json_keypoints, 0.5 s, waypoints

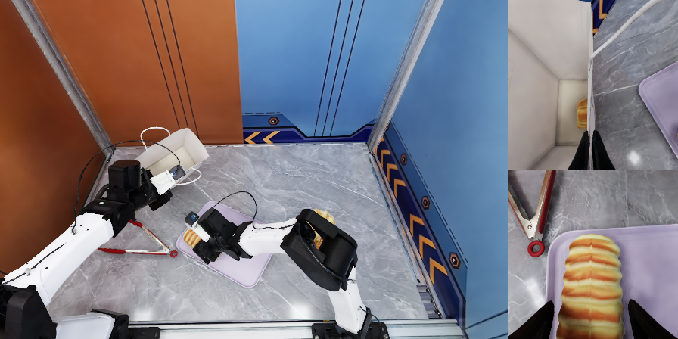R 270 104 43, 36 55 -76, 84 -54 0, 74. L 382 198 218, 79 -30 -54, -61 -52 -60, 2. Camera -141 -59 863, 66 0 -75, -2 -100 -1
{"right": {"points": [227.7, 38.7, 133.7, 231.2, 129.7, 42.6, 309.8, 78.9, 43.0]}, "left": {"points": [287.1, 234.2, 282.1, 375.2, 192.5, 211.1, 388.4, 203.9, 224.1]}}

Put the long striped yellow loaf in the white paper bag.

{"right": {"points": [231.5, 42.9, 115.9, 240.8, 130.3, 25.6, 306.1, 89.0, 25.4]}, "left": {"points": [287.2, 234.2, 282.1, 375.7, 193.0, 211.6, 387.8, 203.4, 223.6]}}
